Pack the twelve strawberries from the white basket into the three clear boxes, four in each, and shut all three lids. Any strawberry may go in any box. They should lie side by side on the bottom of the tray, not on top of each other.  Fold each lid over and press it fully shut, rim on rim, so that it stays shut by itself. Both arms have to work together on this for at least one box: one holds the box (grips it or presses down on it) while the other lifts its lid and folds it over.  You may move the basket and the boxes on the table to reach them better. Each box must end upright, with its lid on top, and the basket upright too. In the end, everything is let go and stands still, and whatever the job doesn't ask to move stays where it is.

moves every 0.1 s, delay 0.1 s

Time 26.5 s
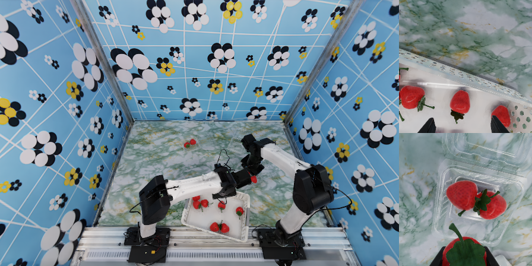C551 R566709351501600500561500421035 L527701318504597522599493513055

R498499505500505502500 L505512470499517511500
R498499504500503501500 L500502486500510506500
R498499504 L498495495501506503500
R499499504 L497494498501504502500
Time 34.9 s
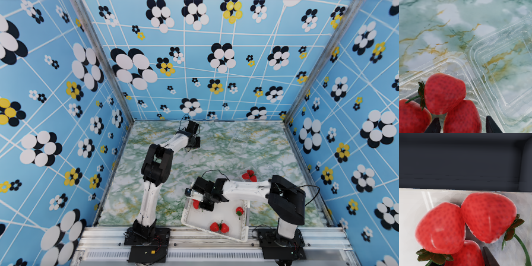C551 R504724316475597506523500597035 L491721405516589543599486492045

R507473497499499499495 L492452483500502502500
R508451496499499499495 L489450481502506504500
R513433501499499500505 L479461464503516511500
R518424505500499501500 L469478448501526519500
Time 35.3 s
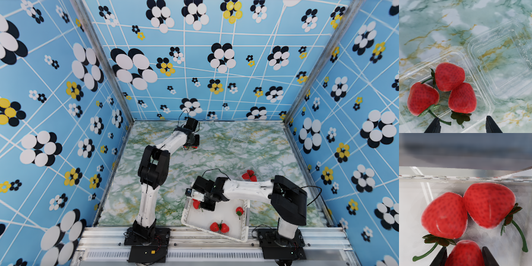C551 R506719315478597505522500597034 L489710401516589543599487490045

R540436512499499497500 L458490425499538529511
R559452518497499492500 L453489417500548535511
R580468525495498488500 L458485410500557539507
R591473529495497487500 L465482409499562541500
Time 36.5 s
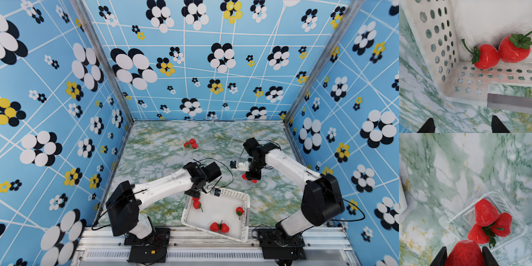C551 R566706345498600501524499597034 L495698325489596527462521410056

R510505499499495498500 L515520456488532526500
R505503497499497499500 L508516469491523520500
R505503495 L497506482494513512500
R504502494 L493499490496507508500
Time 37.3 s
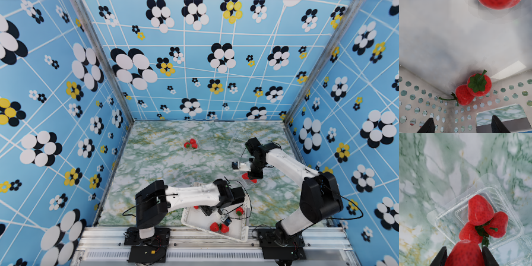C551 R568708346500600502518498598034 L507705311477594524429501430056

R503500495 L490497495498501505500
R502500496 L492498496498501504500
R501500497 L496498497
L498499499
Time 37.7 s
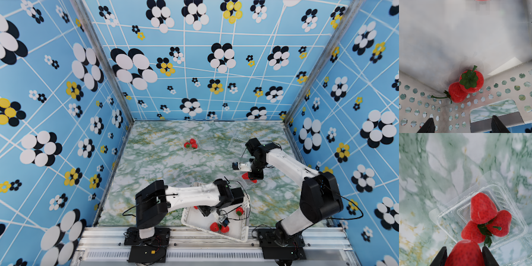C551 R569708345500600500518500598034 L504705310473594522428496431056

hold
hold
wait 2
R500500500500492500500 L499507501
R500501499500484500500 L496513502
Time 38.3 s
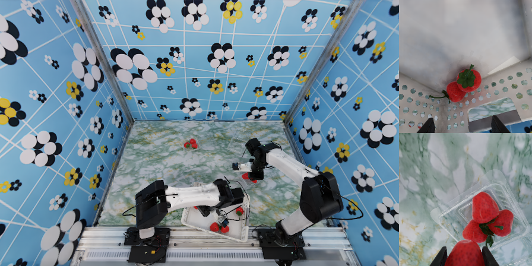C551 R569708345501600499517500599034 L504705310473594522428495431056

R500510498500471501500 L491529505500501500500
R500519497500462501500 L486543506499501500500
R499532500501467502500 L485548509499501499500
R497540505503475502500 L489547511500501497500
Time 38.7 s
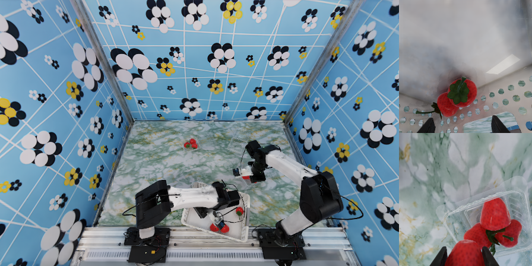C551 R570712342502600497493503600034 L499713310470593521427491432056

R496537509504486502500 L497537510500502495500
R495529511504492503500 L500529508501502496500
R494514514505496503500 L503519507501501496500
R494507512505497503500 L502513505
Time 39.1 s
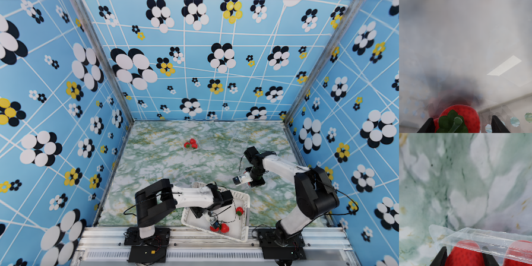C551 R571723342502600497478503597034 L497723312472594521426493433056

R495504508503498502514 L500509503500500499473
R496503505502499502511 L498507502500500500473
R496494504501499502507 L496502501500499501485
R497485503 L497496500500499501494
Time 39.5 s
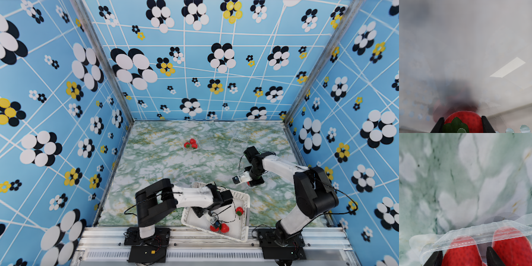C551 R570723343501600499477501597043 L498724312474594521425494434035

R497464503 L498474498500499501494
R497444503 L500452497500499501494
R496442503 L501433497501498500505
R498450499 L500422498501497498500
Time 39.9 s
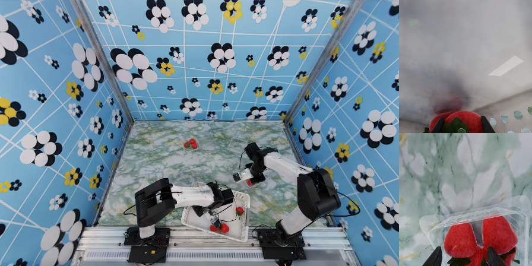C551 R569711346500600502476498597045 L499715313474594521425494434035

R500473493 L485432507504488496500
R500487492497500500500 L472445517505480495500
R494490490499501501500 L458465538509465490500
R489488489501503502500 L453476557514454484500
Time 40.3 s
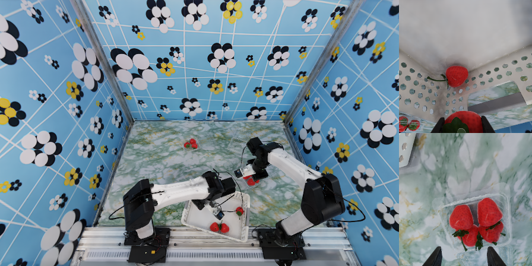C551 R570706344501600499476501597045 L497699317478595522433501426035

R475480477502507505500 L456490571517445477500
R463475464503510507500 L461501578519441473500
R444479448503516510514 L475507585520440469500
R432487439502521512514 L487509590521439466500
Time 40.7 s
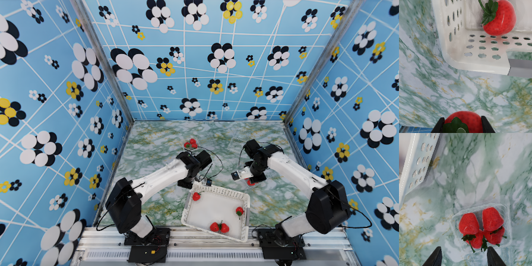C551 R560700335497600504479496598051 L477698341483596523495522403035

R418495445500527514507 L502509595519439463500
R410498457500531516500 L511512599517439461500
R401501480501534517500 L521508604516438459500
R394503497501535518500 L527501606516437457500
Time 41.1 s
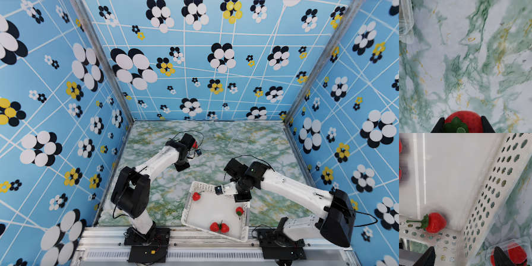C551 R536700315490599503495496600058 L473706367494596528559526424035

R398505511502532519500 L529497596513443460500
R406507518503528519500 L528496585510448463500
R430504517503522516500 L523494562507460470500
R446501515503516513500 L518493545505470477500
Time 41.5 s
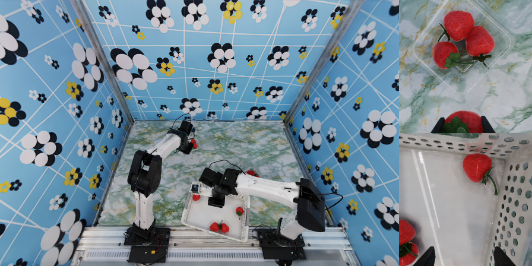C551 R513705316482598506518498598058 L479709390506593535592508462035

R463495511503510511500 L512491527504481485500
R473492508503506509500 L508490519505489490500
R480492506503504508500 L505490514505493494500
R482492505503502507500 L504491513505496496500
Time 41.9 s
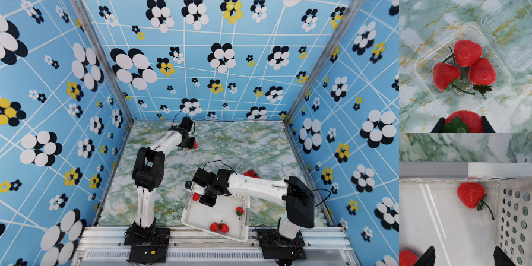C551 R506707318478597508527499596058 L481710396511592537598496479035

R483492505503501506500 L503491513505497496500
R484493504503501506500 L503491513505497497500
R486494504503501505500 L503491512505498497500
R490496503502501504500 L502493509504498498500
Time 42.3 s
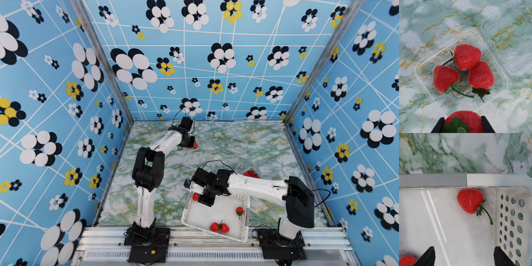C551 R504706318475596509529498596058 L482709397513591539598494481035

R495499502 L501498505
R498500501
hold
hold
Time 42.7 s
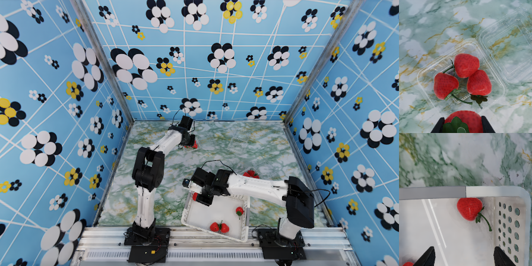C551 R502705319472595511529498596058 L483707399514590542598493483035

hold
R498507501 L499506500
R496513502 L500511501
R490529506501500500500 L500523503500501500500
R485540508502500500500 L500535504500501499500
R484547509503501500500 L500541502
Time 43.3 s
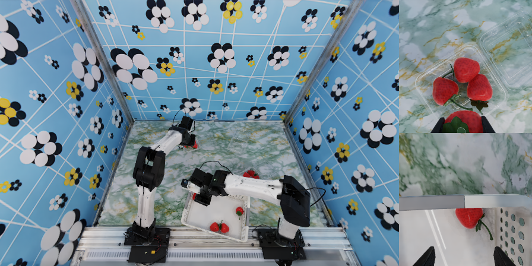C551 R499709320472595511530497595058 L483710401514589543598493483035

R485549509503501500500 L500542501499502499500
R489536507503501501500 L502531500
R491524506503501502500 L502520500
R496512503 L502511499
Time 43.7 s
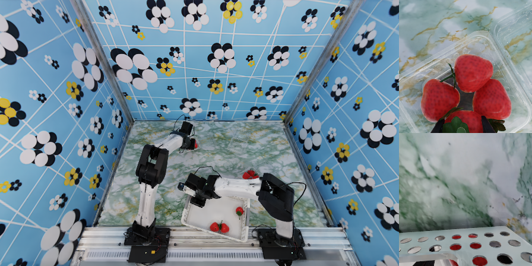C551 R494724323473595514530495595058 L483721402515589543598492483035

R499507501 L501508497
R503506499500500500471 L500508495499502500514
R504506498499500499471 L499508494499502500511
R506502498499500499484 L498500492498502501506
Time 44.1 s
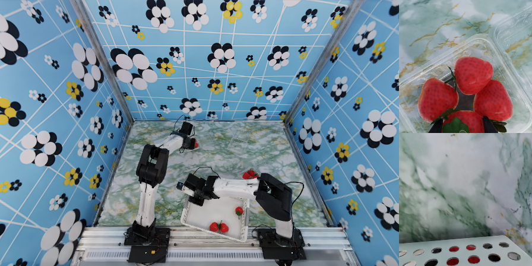C551 R492724324471594516531494595041 L483721404516588544598491483043

R507497497499500498492 L498491490
R509475496499500498492 L497467488
R510453495499500498493 L497445486
R512433497 L497432483
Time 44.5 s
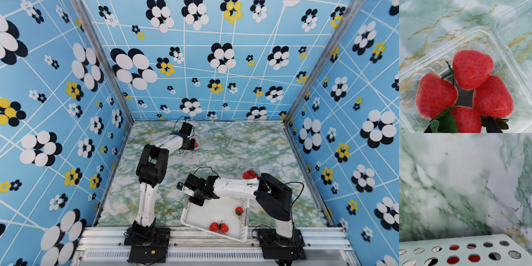C551 R493723323472595515531494595037 L482721402515590541598492483046

R511419499500501502490 L497426481503501499500
R521428510499507501490 L495441469
R533446519497513499490 L494459459
R549470539494524498490 L494478458
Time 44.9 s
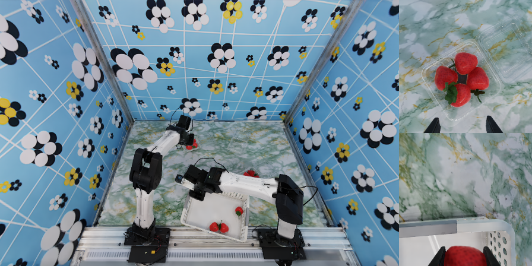C551 R493702325469593517533494594037 L481703398516588545598491482046

R561484555493532498490 L495490463497501501500
R566493566493538501490 L498494476
R566497570494540504490 L501494484
R564501571495541506490 L501492489
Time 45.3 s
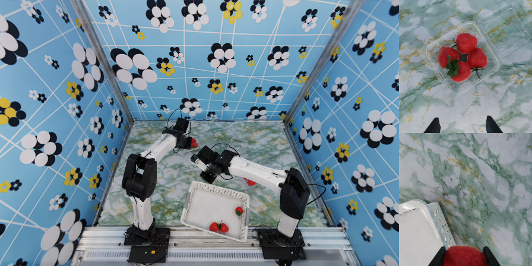C551 R514699349478595522567498574036 L479701390516589543598491482046

R562505570496542507490 L502491490
R559510572497542508490 L501491490
R555512575498542509490 L501490490
R554512577499542510490 L501491492
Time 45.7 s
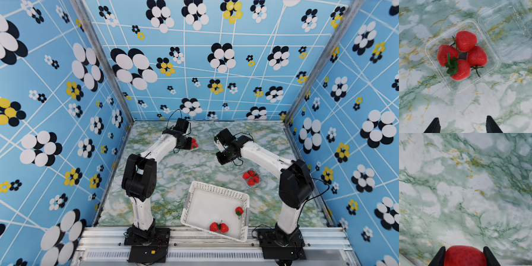C551 R533702370485595526591503541036 L479701389516589542598491482046

R553509579500542511490 L500493495
R550508574501540511490 L500499497
R547507569502537511490 L499503498
R536506552501530510490 L500503499
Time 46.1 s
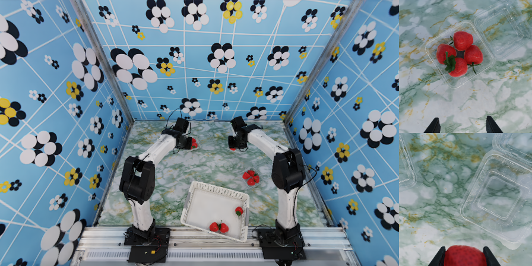C551 R551707396490594532599511498036 L480698388516589543598491482046

R527504539501523508490
R514501521500514506490
R505500508499507504490
R501499500498503503490
